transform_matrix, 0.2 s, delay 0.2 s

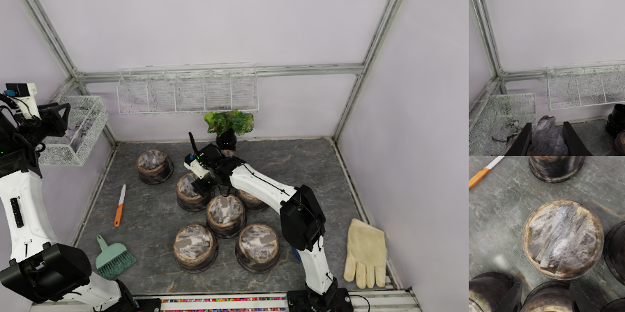R 368 75 151, 30 52 -80, 77 -63 -12, 50. L 435 431 484, 98 -18 -7, -18 -98 -1, 32. Camera -135 -46 893, 66 -1 -76, -5 -100 -2
right matrix: 0.564 0.770 0.298 0.368 0.583 -0.627 0.516 0.075 0.585 -0.117 -0.803 0.151; gripper: 0.050
left matrix: 0.068 -0.179 0.982 0.435 -0.019 -0.984 -0.178 0.431 0.998 -0.006 -0.070 0.484; gripper: 0.032

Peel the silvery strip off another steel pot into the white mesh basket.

right matrix: 0.695 0.602 0.393 0.382 0.492 -0.797 0.349 0.082 0.524 -0.049 -0.850 0.134
left matrix: 0.135 -0.013 0.991 0.467 0.016 -1.000 -0.015 0.490 0.991 0.018 -0.135 0.474; gripper: 0.000
